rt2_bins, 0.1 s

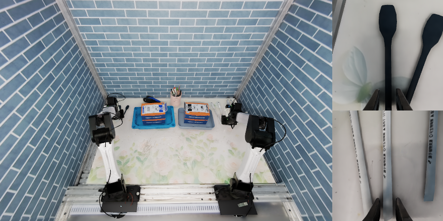R 480 -400 14, 49 -3 -87, -7 -100 0, 22. L 538 431 14, 48 10 -87, 20 -98 0, 22. Camera -131 69 876, 64 -1 -76, -1 -100 1

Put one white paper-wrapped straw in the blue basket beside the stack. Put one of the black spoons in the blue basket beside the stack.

0 128 128 130 128 127 127 255 128 128 129 128 128 128 255
